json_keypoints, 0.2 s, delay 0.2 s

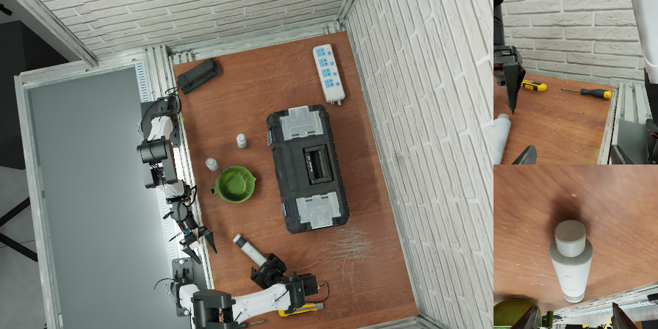R 278 -245 73, -33 36 -87, -75 -66 2, 58. L 100 -193 105, 43 -90 2, -90 -43 0, 60. Camera 260 -65 1332, 1 13 -99, 99 -12 -1
{"right": {"points": [318.0, -288.5, 177.4, 307.9, -219.6, 72.0, 248.8, -271.0, 73.2]}, "left": {"points": [47.4, -85.3, 103.0, 63.6, -210.8, 105.0, 135.5, -176.1, 104.8]}}

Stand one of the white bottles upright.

{"right": {"points": [317.4, -281.8, 156.2, 309.2, -212.8, 50.8, 250.0, -264.3, 50.8]}, "left": {"points": [47.4, -85.3, 102.6, 63.3, -210.8, 104.4, 135.5, -176.0, 104.3]}}
